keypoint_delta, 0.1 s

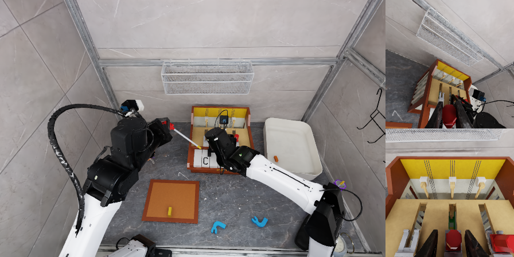R 104 605 513, 6 43 90, 100 0 -6, 35. L -98 408 403, 27 26 93, 79 -62 -6, 17. Camera 877, -2 73 68, 100 2 0

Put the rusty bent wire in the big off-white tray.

R500504503494501500503500500 L500500500487510501513490499
